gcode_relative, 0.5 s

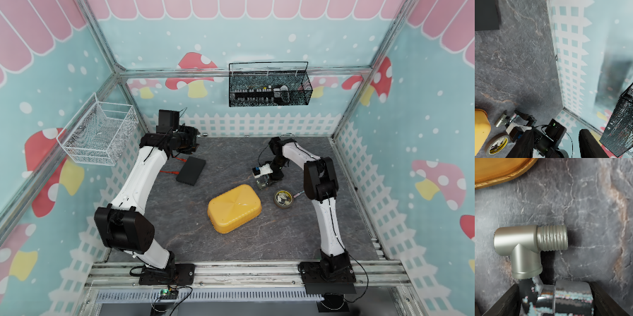R 422 -121 17, -12 30 -95, 95 30 -2, 58. L 438 200 302, 68 -35 -64, 64 -14 75, 42. Camera -124 44 880, 62 -1 -78, -1 -100 0

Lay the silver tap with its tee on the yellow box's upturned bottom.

T1 G91 G1 X-16.1 Y24.2 Z78.3 A-0.6 B-0.3 C0.1 S50.8
T2 G91 G1 X0.0 Y0.0 Z0.0 A0.0 B0.0 C0.0 S42.5
